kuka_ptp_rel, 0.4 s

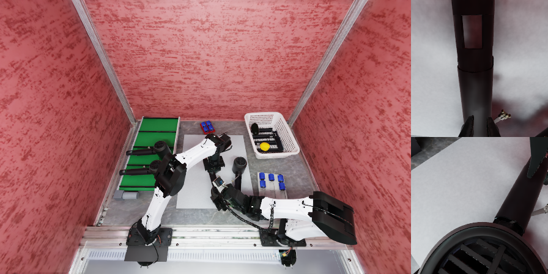R joints 66 79 27 9 16 15, 185 -12 62, 54 53 -65, 69 -72 0, 73. L joints -43 127 110 -75 5 -56, 298 7 77, -8 -4 -100, 22 -98 2, 10. Camera -119 57 893, 63 0 -78, 0 -100 1

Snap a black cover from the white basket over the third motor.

R: PTP_REL {A1 0.00, A2 0.00, A3 0.02, A4 -0.05, A5 0.00, A6 0.16}
R: GRIP(32.8)
L: PTP_REL {A1 -0.04, A2 2.11, A3 -0.31, A4 0.30, A5 -0.06, A6 -0.05}
L: GRIP(10.0)
